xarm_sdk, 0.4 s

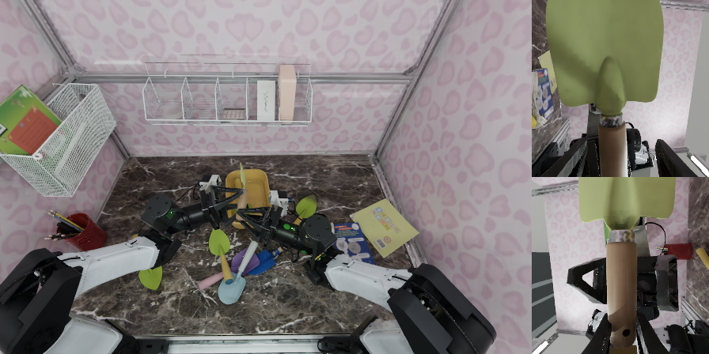R 266 -2 276, 35 92 15, -5 17 -98, 23. L 307 3 282, 27 -95 13, 0 14 99, 62. Camera -45 -59 803, 64 -1 -77, -1 -100 0
right.set_servo_cartesian([265.9, -2.5, 276.3, -81.6, 5.9, -20.1])
right.set_gripper_position(206)
left.set_servo_cartesian([307.4, 3.3, 281.7, 82.5, 2.4, 15.6])
left.set_gripper_position(557)

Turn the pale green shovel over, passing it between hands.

right.set_servo_cartesian([258.4, -4.0, 281.0, -80.7, 4.8, -18.2])
right.set_gripper_position(0)
left.set_servo_cartesian([302.3, 19.4, 277.3, 82.7, 2.4, 15.6])
left.set_gripper_position(560)
